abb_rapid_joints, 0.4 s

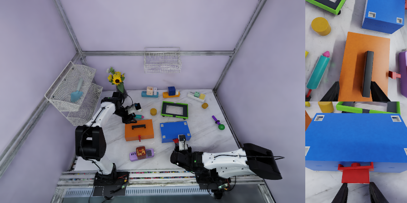R joints 77 71 23 -15 52 56, 178 -117 62, 82 9 -56, 12 -99 1, 34. L joints -5 97 79 -63 35 66, 326 174 151, 8 -59 -81, -97 -23 7, 46. Camera -128 63 874, 64 -1 -77, -2 -100 0
T_ROB_R: MoveAbsJ [76.6,70.9,22.9,-14.9,51.6,56.4], vmax, fine, tool0;
T_ROB_R: g_MoveTo 34.1;
T_ROB_L: MoveAbsJ [-5.1,97.1,79.0,-62.5,35.1,66.3], vmax, fine, tool0;
T_ROB_L: g_MoveTo 46.3;

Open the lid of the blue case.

T_ROB_R: MoveAbsJ [76.5,71.0,22.9,-14.5,51.5,56.3], vmax, fine, tool0;
T_ROB_R: g_MoveTo 34.0;
T_ROB_L: MoveAbsJ [-6.9,94.2,81.5,-58.3,27.3,27.0], vmax, fine, tool0;
T_ROB_L: g_MoveTo 59.3;
